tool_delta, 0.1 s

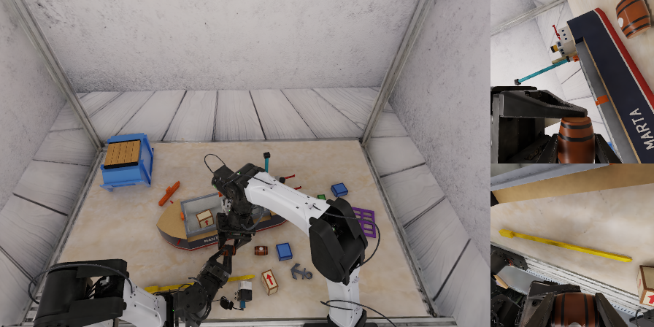R -52 736 344, -29 90 -31, 94 33 9, 42. L -58 739 326, 41 8 91, -36 93 8, 29. Camera 865, 0 75 66, 100 1 0

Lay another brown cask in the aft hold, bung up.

R500498497501500498491 L500502500499499500489
